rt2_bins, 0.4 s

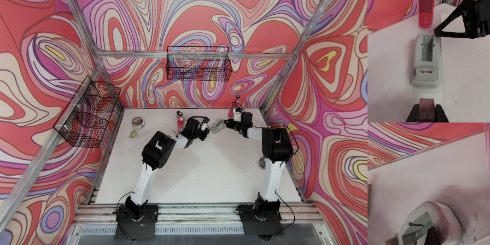R 555 -226 62, 74 46 -50, 16 -83 -53, 0. L 473 -84 74, 56 -71 -42, -77 -63 3, 16. Camera -130 82 883, 64 -1 -77, -1 -100 1

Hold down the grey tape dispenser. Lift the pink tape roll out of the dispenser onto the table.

0 128 127 126 127 129 127 255 126 131 97 127 126 128 255
